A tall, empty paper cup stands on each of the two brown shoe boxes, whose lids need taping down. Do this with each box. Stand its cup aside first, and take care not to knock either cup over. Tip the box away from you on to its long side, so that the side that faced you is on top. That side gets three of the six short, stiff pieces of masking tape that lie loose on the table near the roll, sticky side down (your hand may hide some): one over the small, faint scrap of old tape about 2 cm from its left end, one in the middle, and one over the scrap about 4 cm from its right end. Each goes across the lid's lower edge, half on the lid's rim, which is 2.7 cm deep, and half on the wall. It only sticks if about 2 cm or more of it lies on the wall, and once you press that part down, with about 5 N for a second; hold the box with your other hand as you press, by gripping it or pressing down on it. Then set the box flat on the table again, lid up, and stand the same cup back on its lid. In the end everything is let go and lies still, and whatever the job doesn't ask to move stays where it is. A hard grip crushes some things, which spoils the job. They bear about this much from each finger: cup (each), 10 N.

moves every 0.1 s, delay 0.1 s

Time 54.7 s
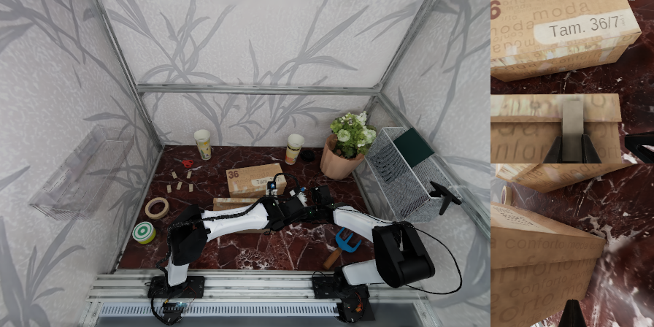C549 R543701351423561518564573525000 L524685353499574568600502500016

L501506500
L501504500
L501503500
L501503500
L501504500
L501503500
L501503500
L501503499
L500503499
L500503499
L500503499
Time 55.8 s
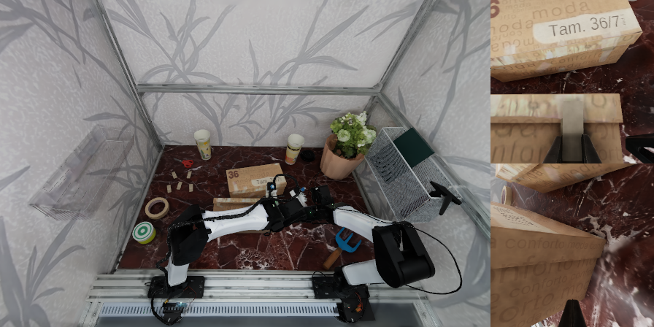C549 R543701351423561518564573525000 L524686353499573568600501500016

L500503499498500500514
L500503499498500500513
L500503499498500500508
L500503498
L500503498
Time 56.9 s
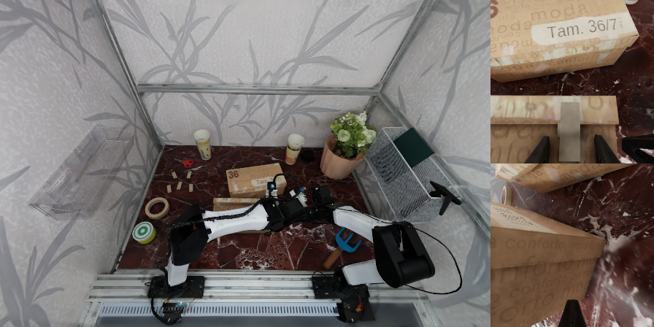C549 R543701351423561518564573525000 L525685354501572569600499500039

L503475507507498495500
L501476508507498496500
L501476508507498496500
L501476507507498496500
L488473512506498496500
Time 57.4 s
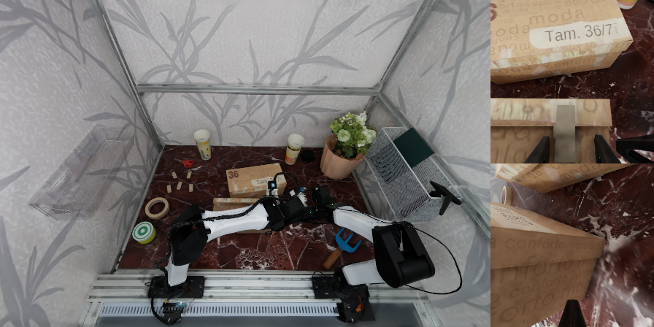C549 R543701351423561518564573525000 L526683354502571570600497501039

L473473516503498497500
L460474519
L466484514
L469492510498501502500
L471497509496502503500
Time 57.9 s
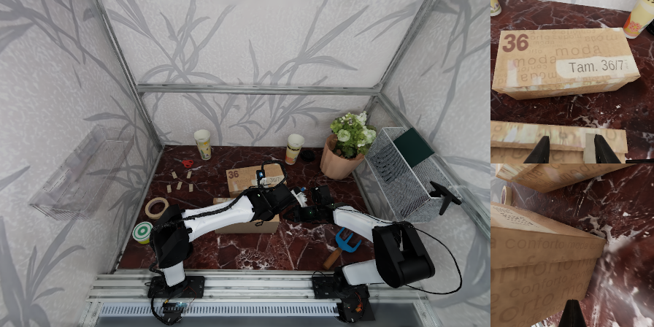C549 R543701351423561518564573525000 L517673361501567574599491506039

L464497510494502503500
L470496509495502502500
L470494507495503502500
L469496506495504503500
L463497508494503503500
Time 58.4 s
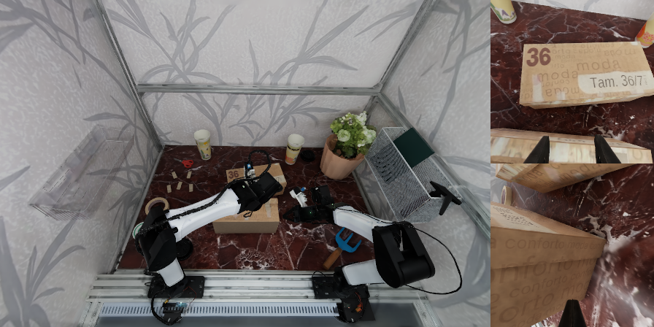C549 R543701351423561518564573525000 L506669367500569573599492508039

L470498506495503503500
R503490501503500497500 L471498505495503502495
R506480501506499494500 L470501505494504502495
R508472502509499492500 L464501508493504502500
R508466504511498491500 L459503511493503502500
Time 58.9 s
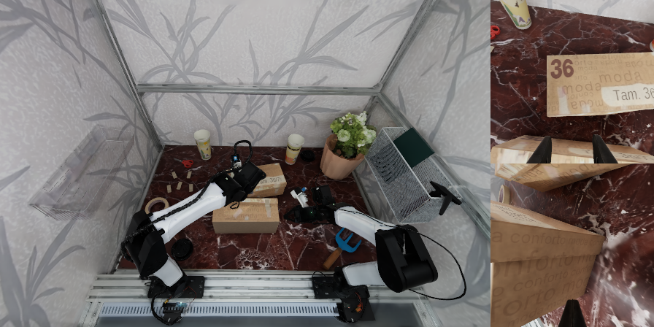C549 R544699351425563520566570526000 L492666372497571571599493511036

R509467503511498490500 L461507510494504502500
R509473501509498490500 L468512507494505502500
R507475500509498489500 L471518508494505501500
R506476499509498488500 L473520510495505500500
R504476500509497489500 L474521510496505499500
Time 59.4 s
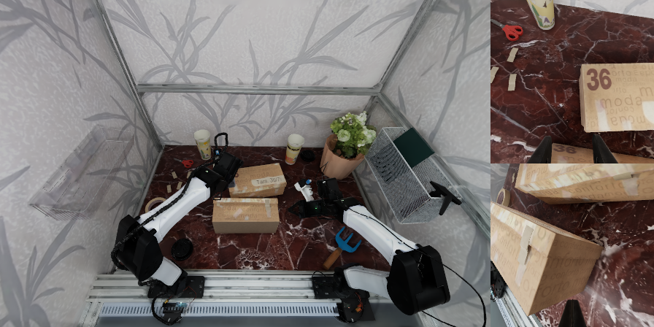C549 R547687352432567528572559536000 L475669378493575566599497515036

R502477501510498489500 L475523511497505499500
R500480502510498489500 L478525511498505498500
R498481502510498489500 L478527513499505498500
R495483504511499490500 L478529513499504498500
R492485505511499490500 L478529515499504498500
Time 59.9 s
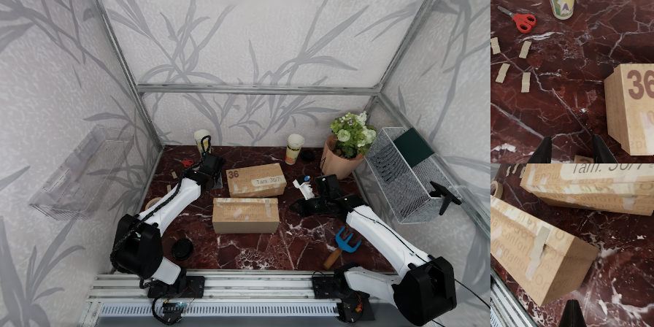C549 R546680351439572533577545544000 L462679382490579561599499517036

R489487506512499490500 L478531516499504498500
R493489507509501493500 L488525512499505498500
R491490509510502493500 L488528512498505499500
R487490511511502493500 L486529513498505499500
R479489511513501493500 L478535515498504499500
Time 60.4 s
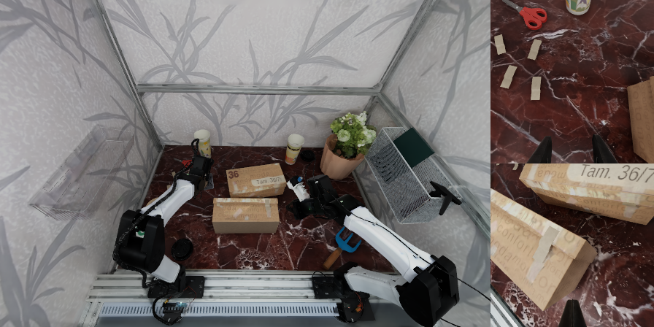C549 R543679350447576537580531551000 L452687387490579560598499518036

R484488513511502496500 L484530509498504499500
R483491516512503496500 L485529509498504499500
R480493516512503495500 L485528512499505498500
R475494514513502494500 L480532514498504498500
R479493514511503496500 L483529509498503498500
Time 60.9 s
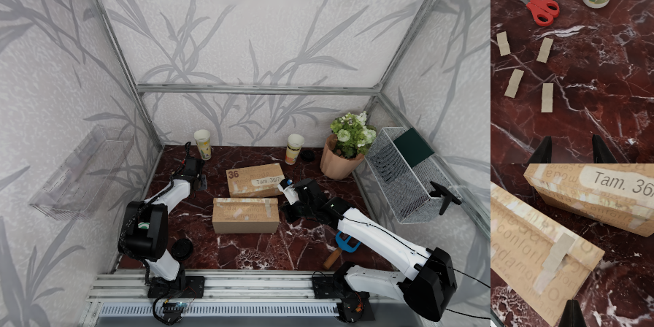C549 R535680350453577542580518557000 L443697391489581558598500519036

R483490516511504498500 L489525507498504499500
R484489517511505499500 L493521507500505498500
R482490515510503499500 L492521507499504498500
R483490513509503500500 L491521505499504498500
R486490513508503500500 L494519504499504499500
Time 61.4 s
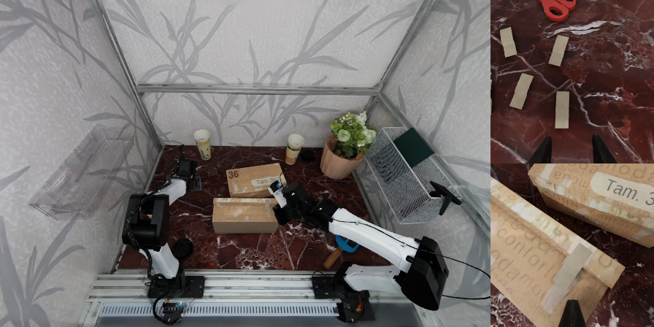C549 R530682351458577548581508559000 L436704394488582556598500521036

R487489513507503501500 L497516503499504499500
R487489512507503501500 L498516502499504498500
R487490511506503501500 L497516502498504498500
R487490510506503501500 L496516502498503498500
R487490511506503502500 L497515502498503498500
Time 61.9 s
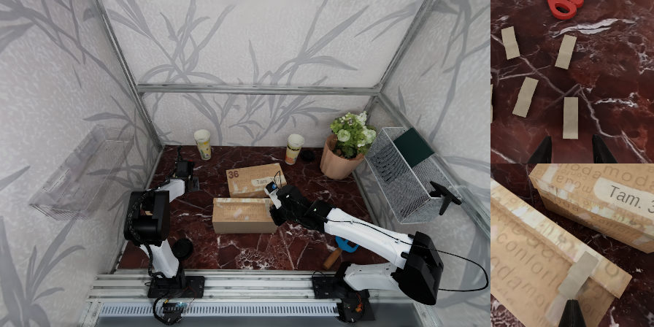C549 R527682351460577551581503559000 L433708395487582556598501520036

R490490511505503502500 L500511502499503498500
R492489510505503503500 L502507502500503498500
R492489510504502503500 L502505502501503498500
R492489509504502503500 L502505502501503498500
R492489508504502503500 L503506501500503498500
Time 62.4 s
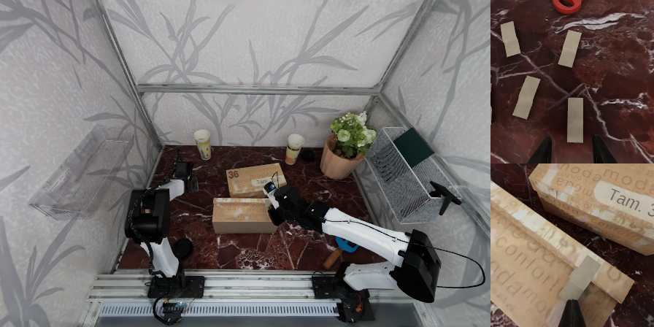C549 R526682352461576552581501558000 L432709396487583555598501521036

R493491507503502503500 L503507500500503498500
R496494505502501502500 L502507499499503498500
R498498503 L502507498
L501505498
L501503498
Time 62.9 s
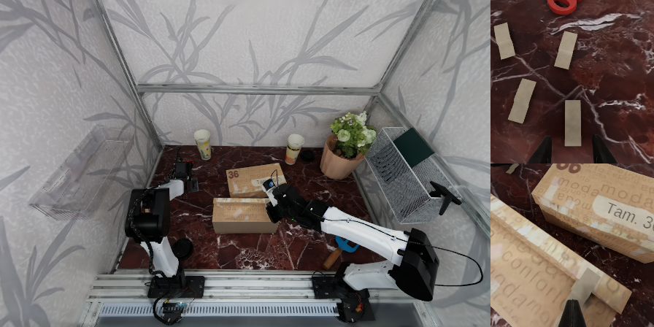C549 R524680354460573555582501557000 L432710396490583555598499518036

hold
hold
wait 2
L499505500
L498509501500499501500
L498509501
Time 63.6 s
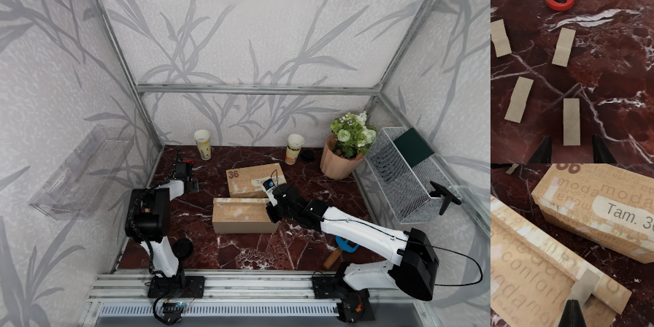C549 R524680354460573555582501557000 L432712396491583555598499517036

L499509501
L499506502
L499507502
L499507502
L499507501
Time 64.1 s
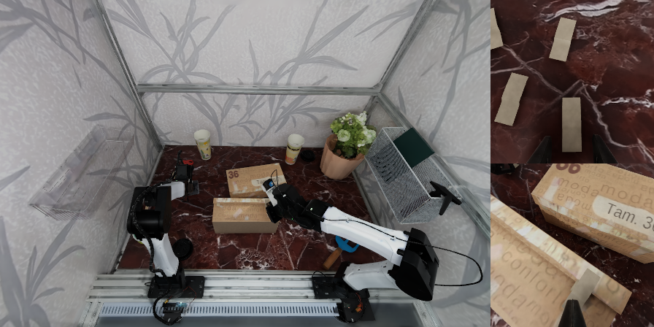C549 R524680354460573555582501557000 L432715396491583554598499518036

L499507502
L499505502
L499503502
L499502500
L499502499
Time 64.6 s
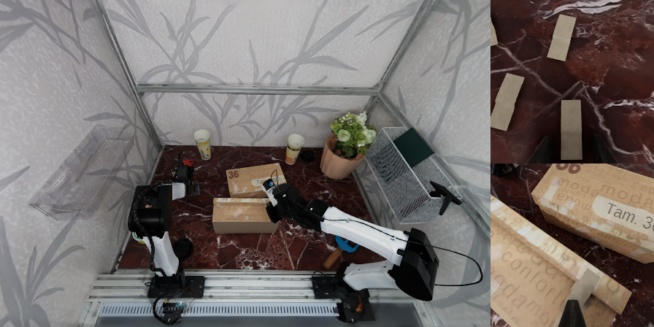C549 R524680354460573555582501557000 L432717396491583555598499517036

L499502499
L499503499
L499502498
L500502498
L500502498
L500502498
L500502498
L499502498
L500502498
L500502498
L500502498
L500502498
L500502498
L500502498
L500502498
L500502498
L500502498
L500502498
L500502498
L500502498
L500502498
L500502498
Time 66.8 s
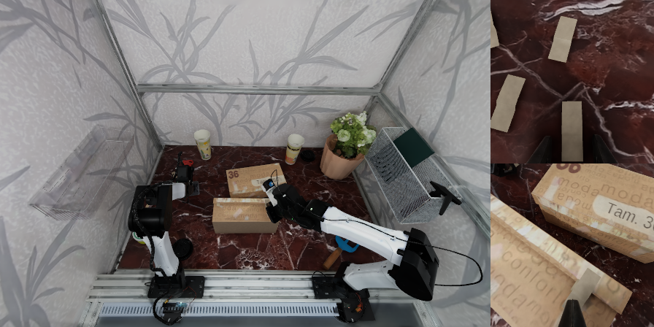C549 R524680354460573555582501557000 L432717397490582556598499518035

L500502498499499499477
L500502498499500499477
L501502498499500499488
L501501499
L501501499
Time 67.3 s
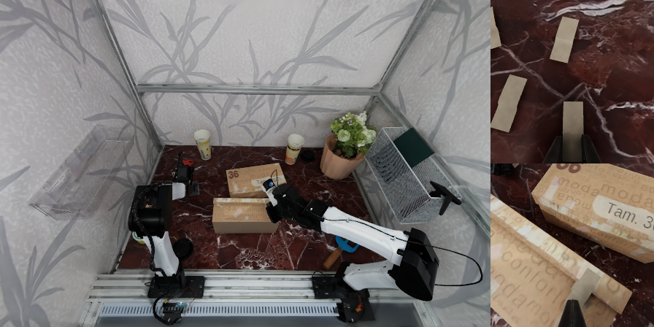C549 R524680354460573555582501557000 L432717397490582556598500518016

L501501499
L501485499499500499506
L501469499
L501469500
L502470502
L501472509506500499500
L501473512508500499500
L501473514508500499500
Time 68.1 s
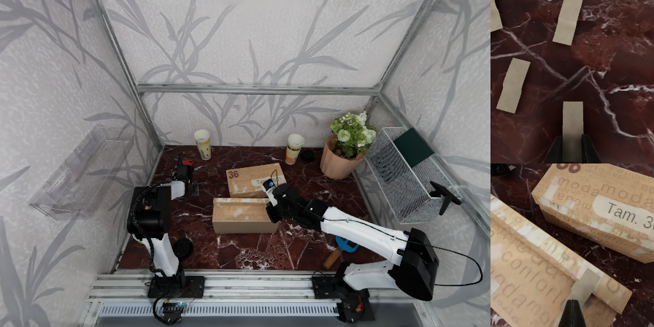C549 R524680354460573555582501557000 L432717392489587549598502518016

L502473514508500499500
L509461499510502499500
L517451483511504499500
L523450465510505499500
L528458454506506499500
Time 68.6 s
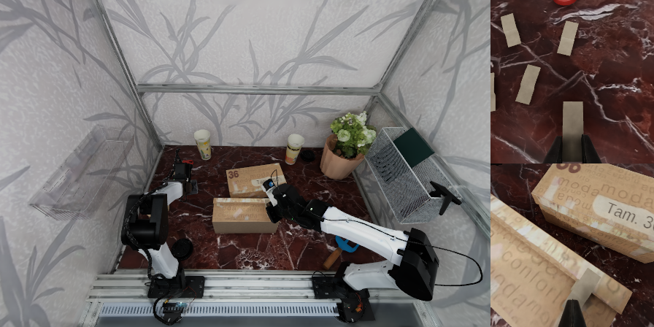C549 R524680354460573555582501557000 L433705390490582556598500517016

L528469451503506500500
L527474450501505500500
L527479456500504501500
L527484462500503501500
L524490469499502501500
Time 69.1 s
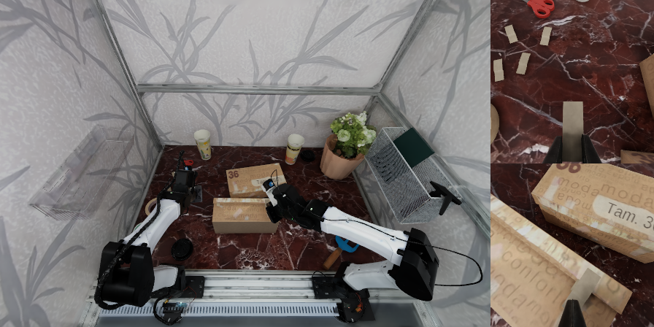C549 R524680354460573555582501557000 L446687372497577564600498508017

L524494471498501501500
L526494474499500501500
L528492477500500501500
L530489481502500501500
L529486485503499501500
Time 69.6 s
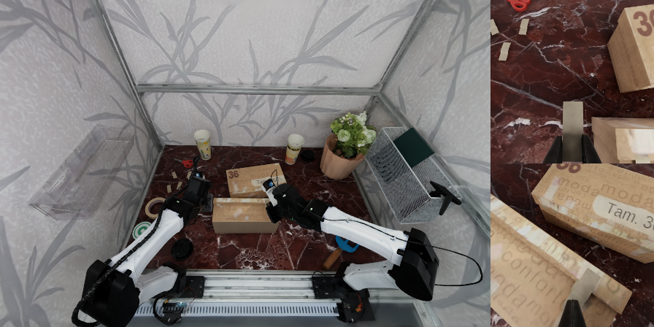C549 R524680354460573555582501557000 L459683361500577563600499501017

L528483489504498500500
L520485493504497500500
L516491496504497500500
L513497497503497500500
L514499498503498500500
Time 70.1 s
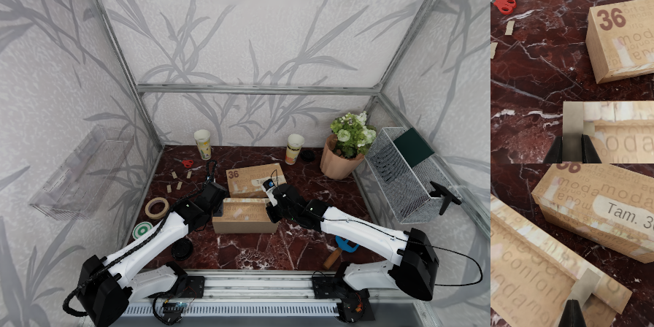C549 R524680354460573555582501557000 L469679355502576565600500498017

L513499499502498500500
L508498502502498500500
L505500504502498500500
L502503505502498500500
L503506505
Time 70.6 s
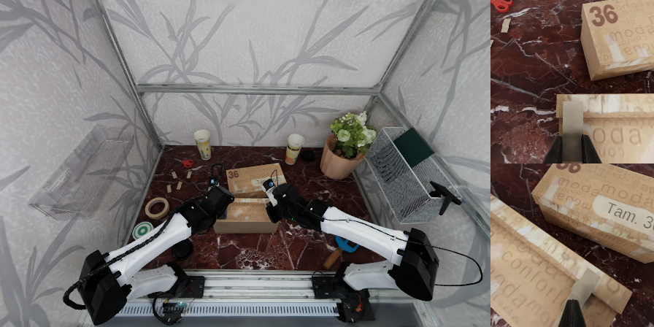C549 R524680354460573555582501557000 L472679353501575566600500498017

L503509505
L503512504
L503511504
L503508504
L504505505
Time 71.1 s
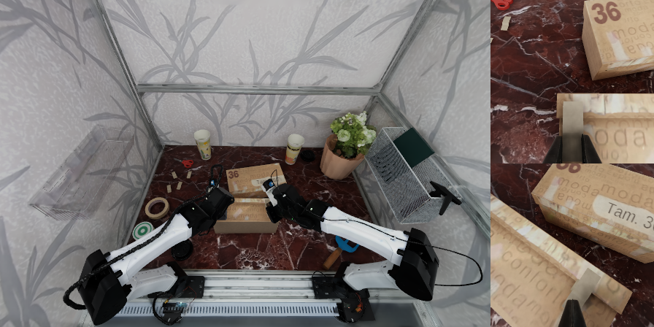C549 R524680354460573555582501557000 L472681353501575566600499499017

L503505504
L503506504
L503506504
L502505503
L502502502
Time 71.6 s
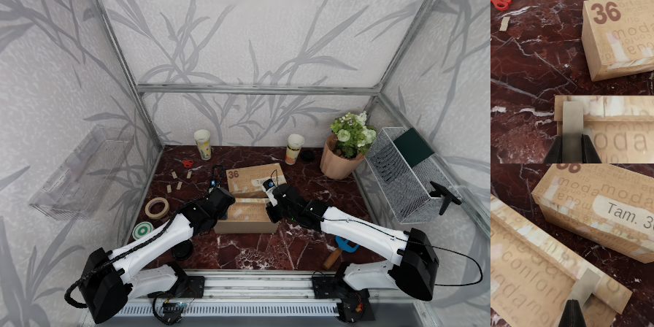C549 R524680354460573555582501557000 L472682354501575566600500499017

hold
hold
hold
hold
hold
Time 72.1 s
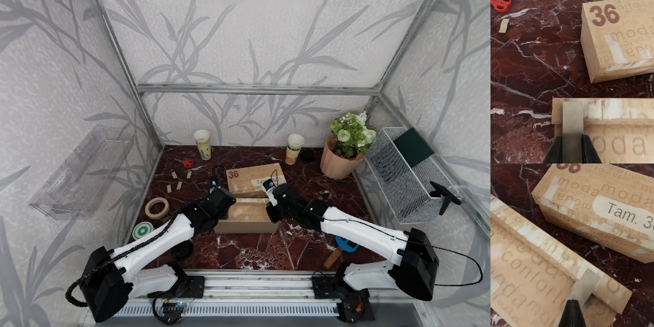C549 R524680354460573555582501557000 L473682354501574567600500499017

L499502499
L500504499
L500506499
L501507500
L501506501
L501505501
L501505501
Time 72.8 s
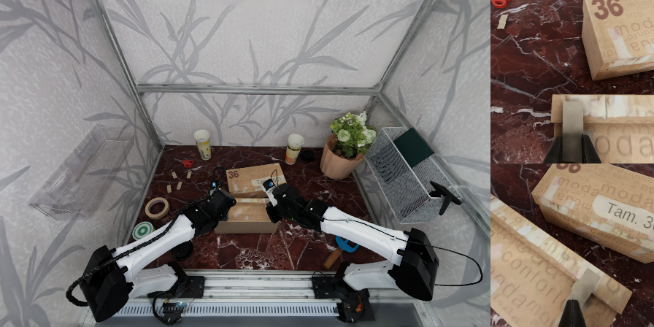C549 R524680354460573555582501557000 L473685354500575567600500499017

L501505501
L501503501
L501502500
L501502500
L501502500
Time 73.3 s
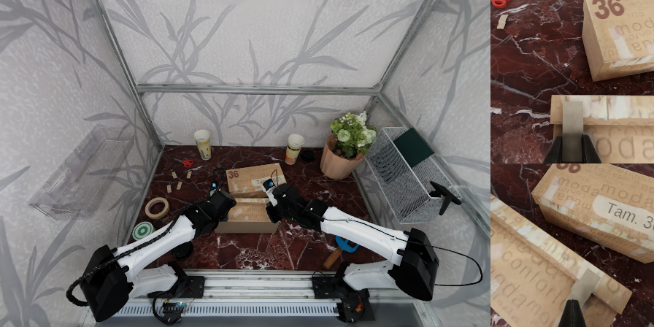C549 R524680354460573555582501557000 L473686354500574567600500500017

L501502500
L501502499
L501502499
L501502499
L501502499
L501502499
L501502499
L501502499
L500502499
L500502499
L500502499499501500514
L500502499499501500513
L499502499499501501508
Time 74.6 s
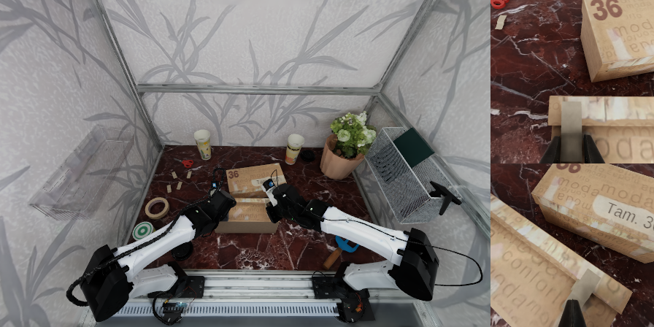C549 R524680354460573555582501557000 L473685354501574568600499499024

L497502498
L497502498
L497502498
R500505501500501500500 L497502498
R499510502 L498502498
R499514502 L498502497
R500517502 L498502498
R502516501 L498501499
